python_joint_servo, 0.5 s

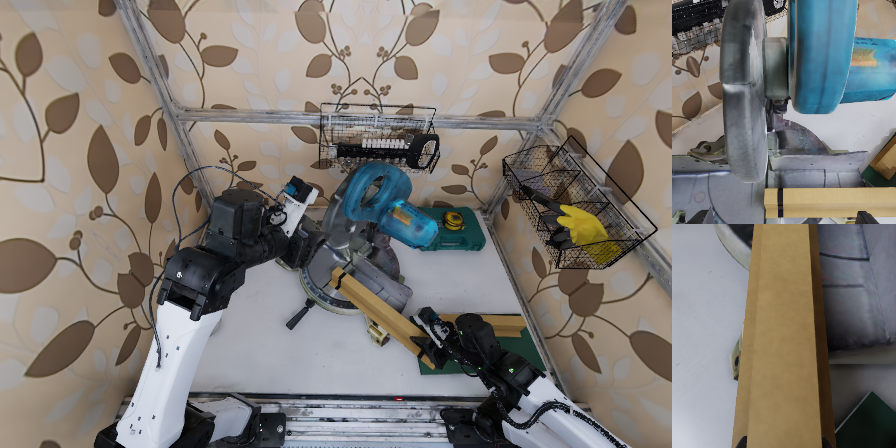R joints 33 39 22 -24 -11 -10, 191 -143 117, 52 57 -64, 73 -68 0, 30. L joints -23 76 114 -65 18 10, 278 130 463, 65 -62 -44, -69 -72 -1, 66. Camera -92 96 909, 65 -2 -76, -1 -100 2
right.servo_j([0.568, 0.679, 0.391, -0.418, -0.194, -0.167])
right.gripper.move(0.030)
left.servo_j([-0.406, 1.332, 1.984, -1.142, 0.316, 0.169])
left.gripper.move(0.066)

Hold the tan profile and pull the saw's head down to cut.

right.servo_j([0.393, 0.886, 0.476, -0.300, -0.335, -0.284])
right.gripper.move(0.010)
left.servo_j([-0.542, 1.382, 1.945, -0.756, 0.200, 0.032])
left.gripper.move(0.062)
